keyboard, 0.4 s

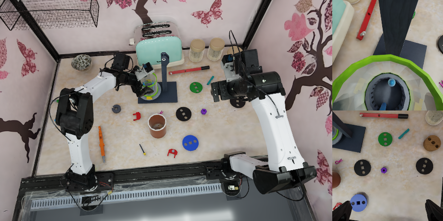R 218 627 408, -11 87 49, 97 0 23, 96. L -103 811 568, 66 69 29, 36 4 -93, 95. Camera 915, -1 89 45, 100 1 0

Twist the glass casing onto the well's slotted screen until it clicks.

L> a13 r13 s7
